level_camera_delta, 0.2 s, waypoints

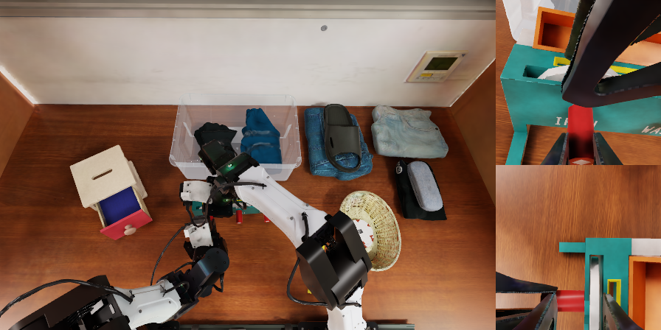R -105 709 246, -44 89 -8, -9 4 100, 27. L -99 749 214, 2 41 91, 98 -21 7, 16. Camera 820, 1 88 47, 100 -1 0

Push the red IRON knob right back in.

R508502513505502496501 L500499500501500499530
